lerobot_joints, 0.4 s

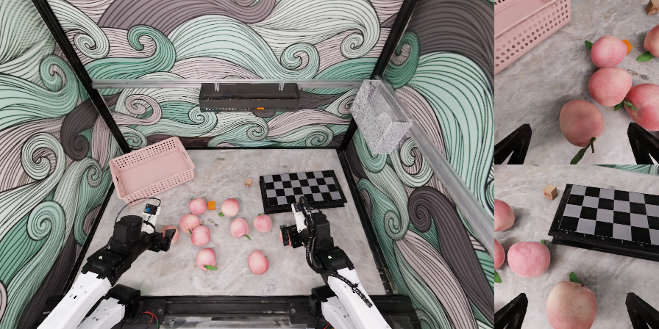R joints 12 41 22 -20 -3 -3, 252 -238 123, 75 22 -63, 29 -96 1, 95. L joints -15 39 25 -29 -1 0, 236 242 123, 71 -18 -68, -25 -97 -1, 95. Camera -124 -68 902, 65 0 -76, 0 -100 0
{"right_j1.pos": 12.4, "right_j2.pos": 41.1, "right_j3.pos": 22.2, "right_j4.pos": -20.3, "right_j5.pos": -2.8, "right_j6.pos": -2.9, "right_grip.pos": 100, "left_j1.pos": -14.8, "left_j2.pos": 38.9, "left_j3.pos": 24.7, "left_j4.pos": -28.7, "left_j5.pos": -0.7, "left_j6.pos": 0.0, "left_grip.pos": 100}

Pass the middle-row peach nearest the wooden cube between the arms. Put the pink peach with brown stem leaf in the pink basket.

{"right_j1.pos": 15.4, "right_j2.pos": 37.4, "right_j3.pos": 20.3, "right_j4.pos": -28.6, "right_j5.pos": -0.6, "right_j6.pos": -0.1, "right_grip.pos": 100, "left_j1.pos": -15.3, "left_j2.pos": 40.3, "left_j3.pos": 21.1, "left_j4.pos": -26.7, "left_j5.pos": -0.4, "left_j6.pos": -0.1, "left_grip.pos": 100}
